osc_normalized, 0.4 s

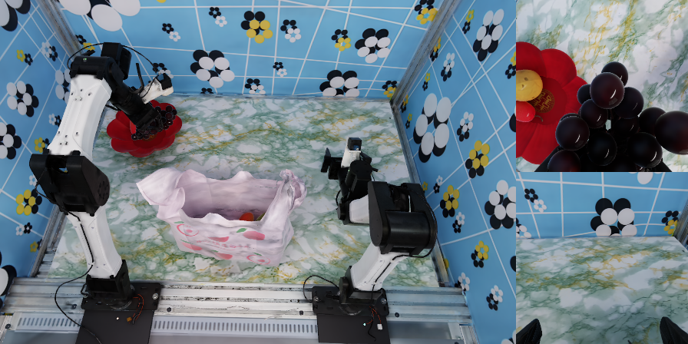R 421 -316 104, 97 -3 -24, -3 -100 0, 92. L 438 251 221, 25 -26 -93, -74 -67 -1, 60. Camera -137 -49 900, 52 0 -86, 2 -100 1

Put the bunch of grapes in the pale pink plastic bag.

[0.000, 0.000, 0.000, 0.000, 0.000, 0.000, -1.00, -0.238, -0.276, 0.219, -0.150, -0.087, -0.206, -0.19]
